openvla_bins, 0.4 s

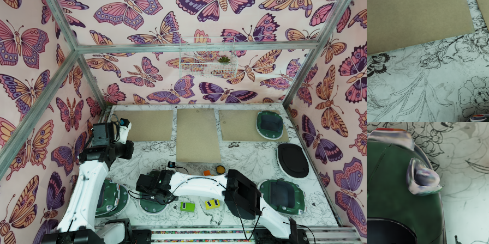R -66 303 844, 1 32 95, 99 14 -6, 44. L -230 100 802, 16 -1 99, 97 16 -15, 24. Camera 883, -2 -63 -77

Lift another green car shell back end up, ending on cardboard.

128 128 128 128 128 128 118 128 128 128 128 128 128 63
